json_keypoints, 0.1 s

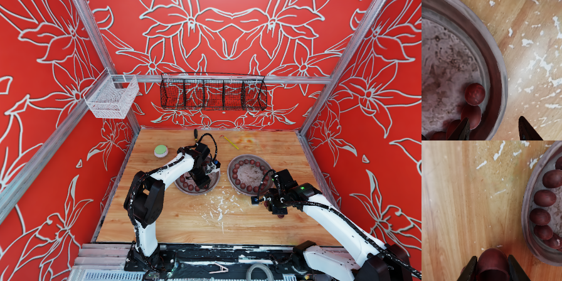R 209 -202 91, 22 20 -95, 97 0 22, 29. L 313 93 76, -1 -25 -97, -83 -53 15, 51. Camera -92 60 861, 66 0 -75, 1 -100 1
{"right": {"points": [182.3, -226.2, 205.9, 184.7, -201.8, 85.9, 232.5, -201.7, 96.9]}, "left": {"points": [314.8, 122.9, 192.1, 283.5, 74.4, 81.0, 342.7, 112.4, 70.5]}}

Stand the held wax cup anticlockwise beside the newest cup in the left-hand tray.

{"right": {"points": [187.4, -213.5, 230.6, 193.0, -166.1, 118.3, 235.2, -164.0, 129.9]}, "left": {"points": [300.8, 137.5, 209.9, 270.2, 60.6, 115.8, 327.6, 98.7, 93.8]}}
